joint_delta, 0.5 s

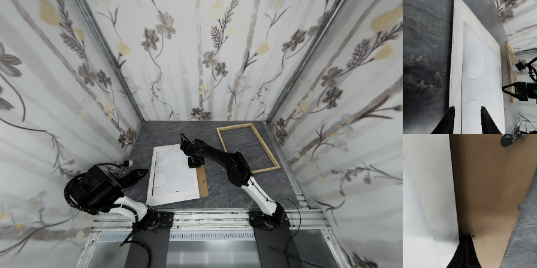R joints 52 146 131 -75 0 45, 297 83 18, -3 -2 -100, 12 -99 2, 0. L joints 56 102 43 -43 62 34, 247 404 54, 66 -59 -48, 9 -57 82, 32. Camera -55 61 802, 63 -1 -77, -1 -100 1

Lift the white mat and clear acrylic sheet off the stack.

L509532484537495519499
